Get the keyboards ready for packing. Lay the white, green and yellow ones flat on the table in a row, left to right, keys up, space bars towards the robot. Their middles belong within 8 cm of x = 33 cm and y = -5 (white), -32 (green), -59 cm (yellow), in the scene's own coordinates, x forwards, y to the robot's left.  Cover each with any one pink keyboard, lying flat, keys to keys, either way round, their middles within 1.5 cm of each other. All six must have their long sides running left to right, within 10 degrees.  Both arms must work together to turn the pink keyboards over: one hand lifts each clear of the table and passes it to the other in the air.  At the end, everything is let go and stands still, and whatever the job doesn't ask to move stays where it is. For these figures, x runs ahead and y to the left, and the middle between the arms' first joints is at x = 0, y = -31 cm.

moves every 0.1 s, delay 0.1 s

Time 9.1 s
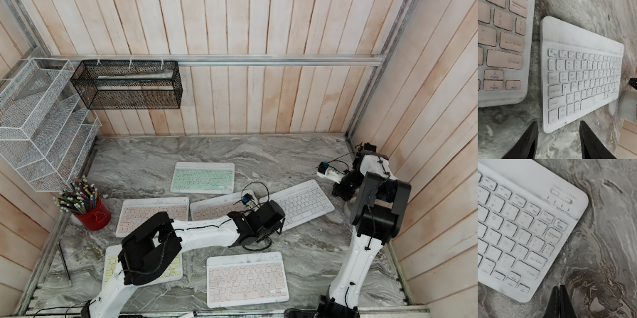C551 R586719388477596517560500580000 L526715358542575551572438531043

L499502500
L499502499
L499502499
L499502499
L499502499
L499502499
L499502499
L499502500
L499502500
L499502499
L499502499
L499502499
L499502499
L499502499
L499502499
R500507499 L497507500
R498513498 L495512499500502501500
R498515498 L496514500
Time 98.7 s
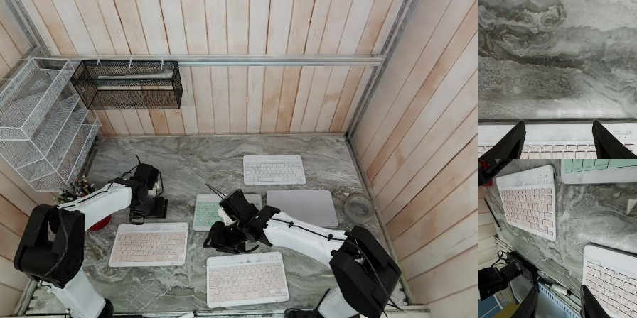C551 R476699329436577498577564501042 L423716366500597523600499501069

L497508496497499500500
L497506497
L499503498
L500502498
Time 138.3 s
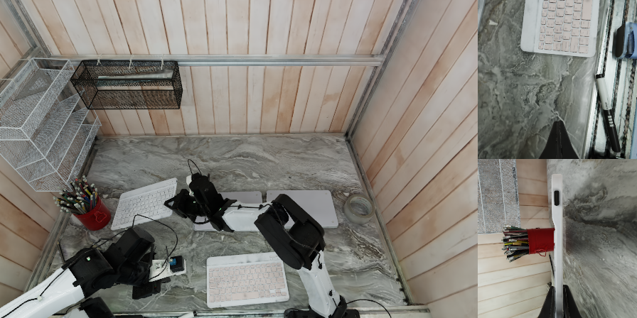C551 R437696365412539528540592498006 L448701307547588509518501402000

hold
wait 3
R501512500
R501523500
R501525500
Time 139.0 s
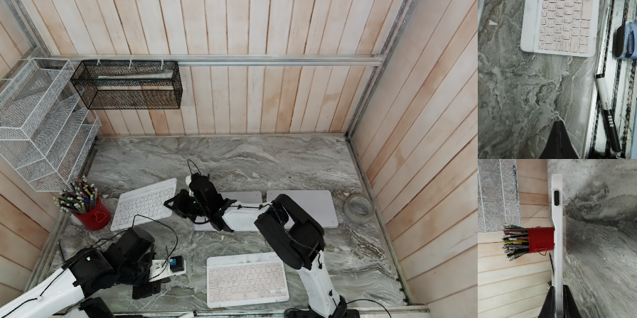C551 R437696365412538528540592499006 L448701307547588509518501402000

R502526500
R502516499500501500527
R501508499501501501527
R506514498500501493520
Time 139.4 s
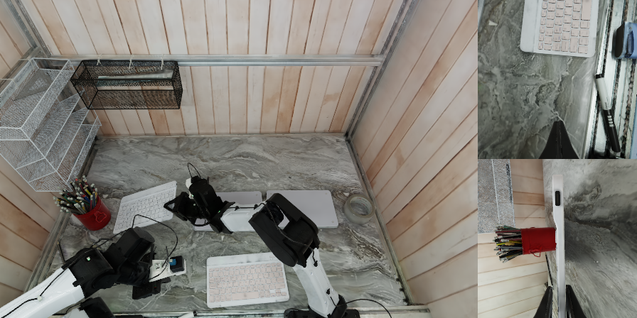C551 R436700366412538528539592499022 L448701307548587509518501402000

R512527497499501483500
R520541498498501476500
R525549499498502472500
R529552499498502477500
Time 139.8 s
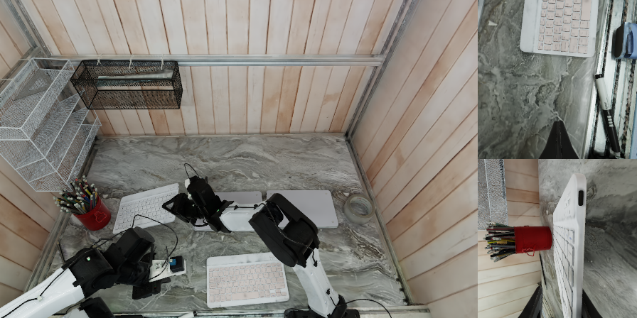C551 R437704365415545527547588502032 L448701307548587509518500402000

R531553498498503483500
R527546498497503488500
R531544497496503490500
R532536501497503492500
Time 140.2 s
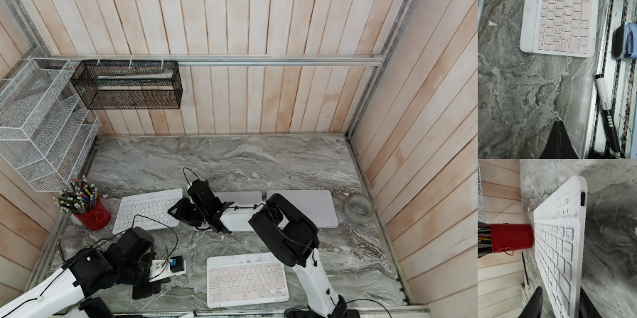C551 R441711364420554526557582503032 L448701307548587509518500402000

R532530502497503493500
R529524502498503494500
R524511500498502493500
R522500498498502491500
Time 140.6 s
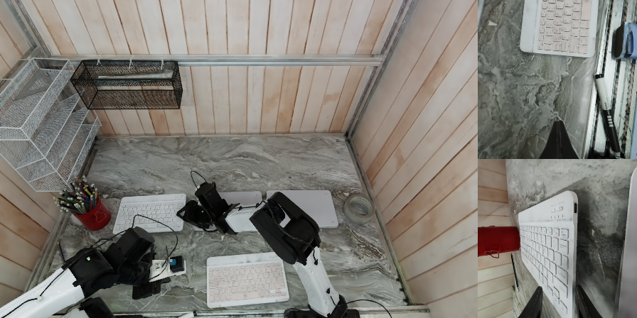C551 R447716365423557527560580502032 L448701307548587509518500402000

R520499496498502491500
R518501497497502492500
R516507498497503493500
R516512498496503493500
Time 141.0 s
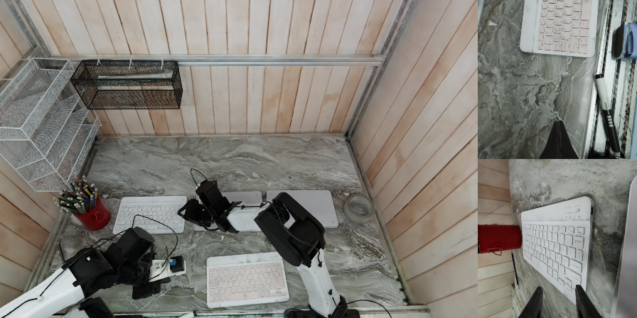C551 R448713365423558527561579504032 L448701307548587509518500402000

R516512499496503493500
R515511499496503494500
R514510499497503495500
R510506499498502496500
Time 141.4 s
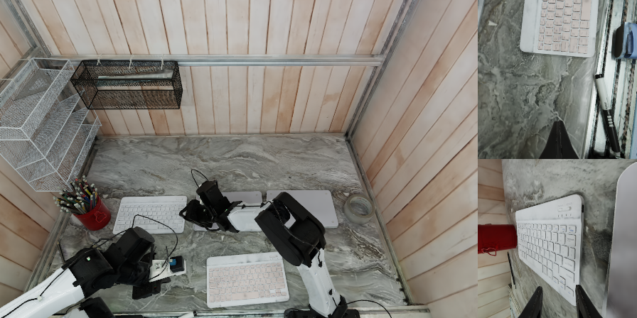C551 R450714364425561526563577502032 L448701307548587509518500402000

R507505498499501497500
R504505497
R503504498
R501503499
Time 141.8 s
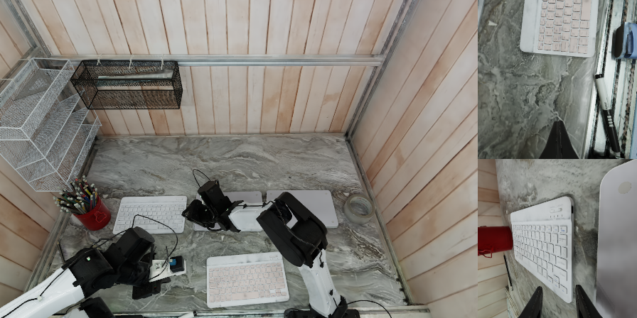C551 R452716364428563527566575500032 L448701307548587509518500402000

hold
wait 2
R513490492499499501510 L518506505
R527480484498497500510 L535511511
R549472472496495500506 L552526517
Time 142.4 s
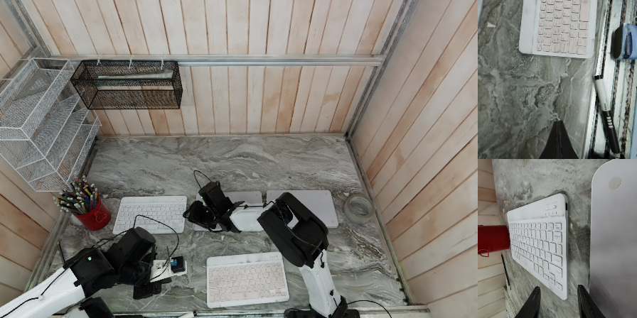C551 R455716363429565526567574499038 L450702306547588507516499401000

R560466465495492500500 L559535526503496499500
R568473457493490500500 L552534528506494496500
R570483451492488498500 L542530527508493493500
R570494446490487497500 L528513523509494492500
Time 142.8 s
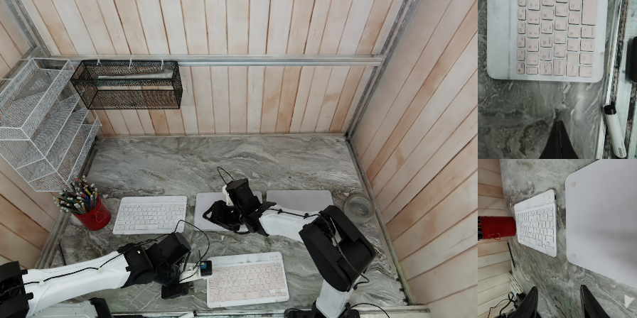C551 R476703355428564524566575500041 L463717308541591500513494401000

R571500443489486496500 L519502518507495493500
R572505441488485496500 L513495514506496495500
R572508439488484497500 L508496510505497497500
R571516435487483497500 L505498508503498499500
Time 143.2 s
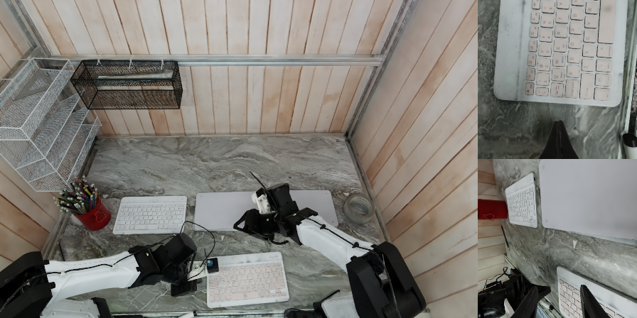C551 R501700343429568517569572501041 L468720311546589505516498401000

R569521432487483498500 L503498506503498499500
R562530433487482499500 L502499505
R555533436488482500500 L502499504
R537533446490483503500 L501499502
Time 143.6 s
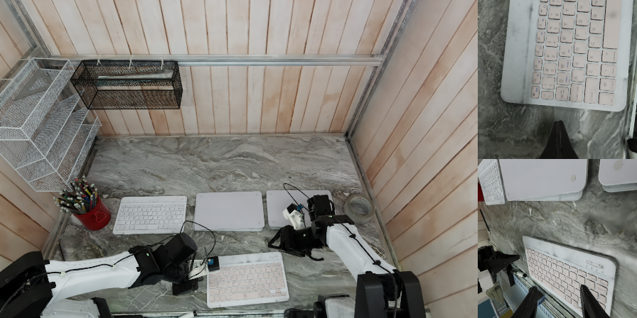C551 R527707330433574507574567500041 L469719313547588508517500402000

R523531456493485504500
R508519469496487504500
R500508480498490503500
R497500488498494503500
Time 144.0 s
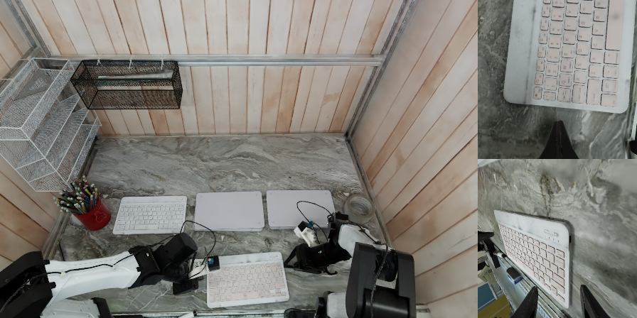C551 R536716321433574497574567505041 L469719313547588509518501402000

R496498490495497503500
R495498490494499504500
R495498490493499504500
R496498491494500503500
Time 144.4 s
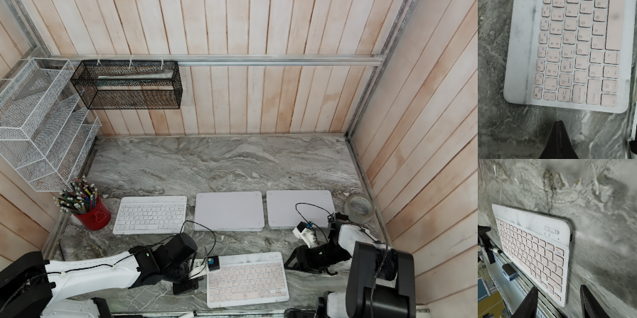C551 R536716320433574496574567509041 L469719313547588509518501402000

R496498494495500503500
R497497497498501502500
R498498499
R498498501
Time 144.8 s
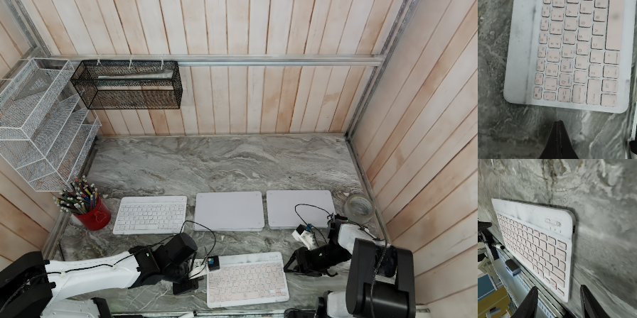C551 R536716317432573492573568506041 L469719313547588509518501402000

R499498502
R499499501
hold
hold
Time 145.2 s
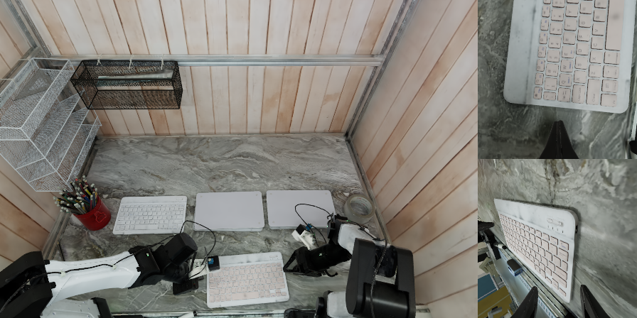C551 R535716317431572492572569506041 L469719313547588509518501402000

hold
R500506499 L502506498
R499512497500502500500 L503511496
R500515497 L503513497
R500516499 L501513499
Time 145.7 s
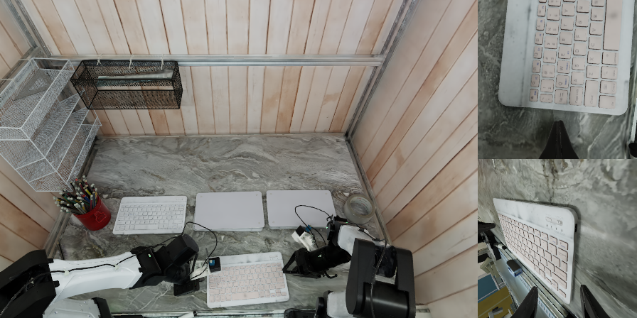C551 R535717316431572492572570505041 L470721312546588508517500401000

R502514503 L499512501
R503512504 L498511501
R503510504 L497510501
R502508503 L497508500
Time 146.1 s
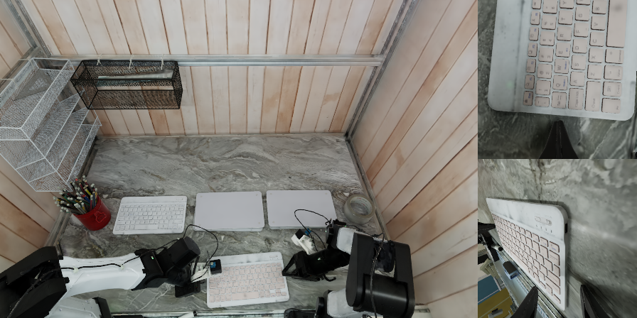C551 R535720316430571492571570503041 L470723312547588508517500401000

R497507501 L498507500
R494507500 L498507499
R491507500 L498508499
R490507499502499497500 L498508499
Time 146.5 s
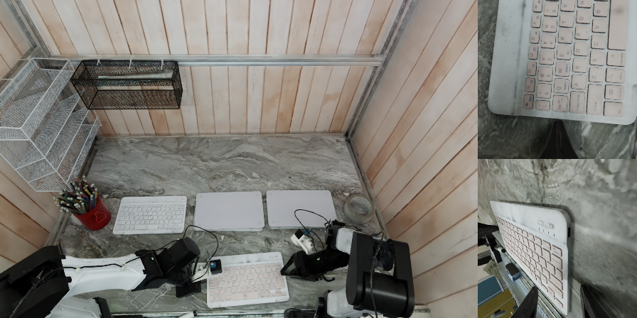C551 R533720316429570493570572503041 L471724312548587509517501401000

R490507500501499497500 L497508499
R490507500501500497500 L496508499
R492507500500500498500 L496508498499499503500
R492507499500500501500 L497508499499499503500
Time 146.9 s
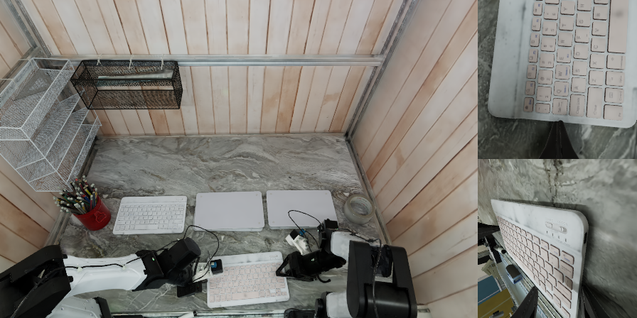C551 R530721316429570493570571504041 L471724312549587509517501401000

R490506498500500503500 L499508499499499503500
R488506496500500504500 L501508500499499503500
R488505496500499506500 L500508499
R500500500500500500500 L500500500500500500500
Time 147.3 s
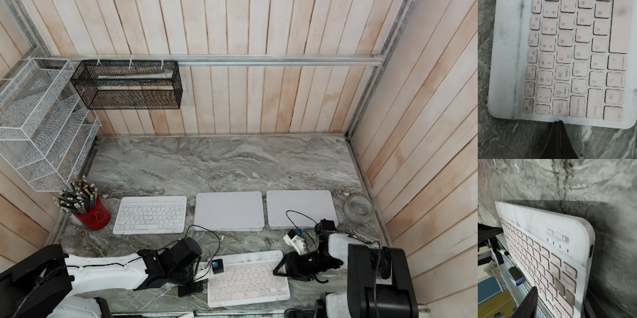C551 R528720316428569494569573504042 L472724313549587509517501401000

R500500500 L500500500
R502500500 L499499500
hold
R502501500
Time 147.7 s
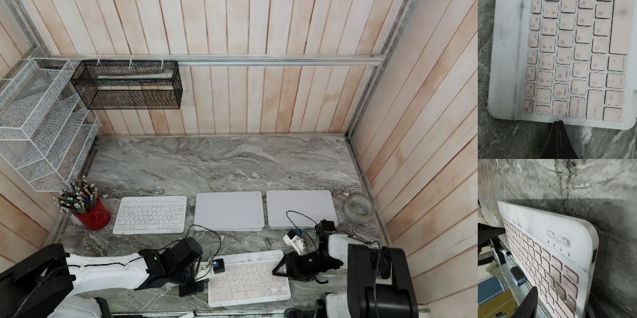C551 R527720316427568495568574504042 L473723313549587509517501401000

R502501500
R497504499499499502500 L495504498499500502500
R492506498499499506500 L492508497498499503500
R489504498499499510500 L491507497498499503500
R487501499500499513500 L491507497499499503500
R490487499501499515486 L491506497499499503500
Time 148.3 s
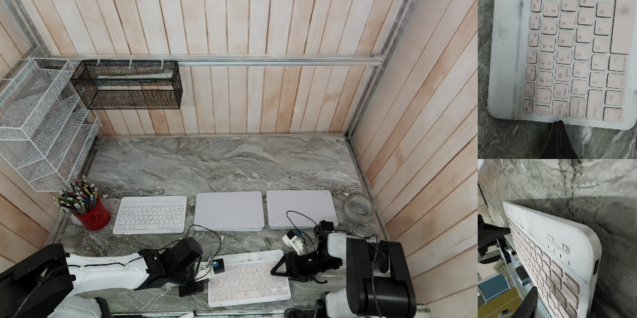C551 R525720316423563494563578501042 L473723313549587509517501401000

R492476499501498516486 L491505497499499503500
R493468500501499517492 L491504497499499503500
R492465501501499518471 L491504497
R492469500500500518472 L491503498
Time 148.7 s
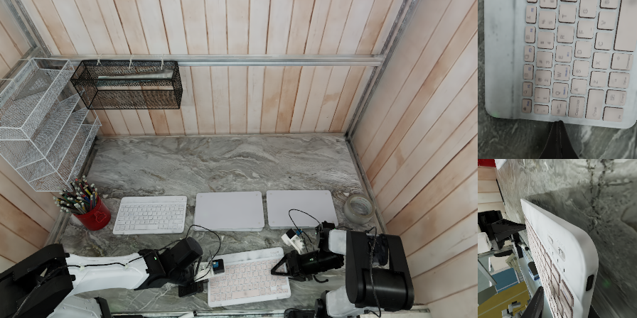C551 R524715316415553493553585503023 L472724312548587509517500401000

R494475498498500515484 L492502498
R500488498498498507491 L493502498
R502494498499498503494 L493502498
R501496497499498502494 L494502499
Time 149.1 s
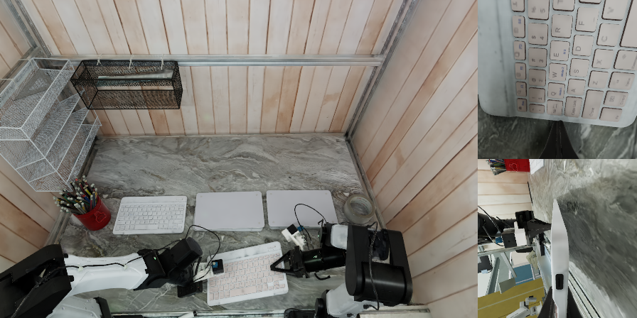C551 R521706316408538494538593501007 L471724312547588509517500401000

R501496497499498501495 L494499499
R501497497 L494496499
R501496498 L494493499
R501496499 L494492499
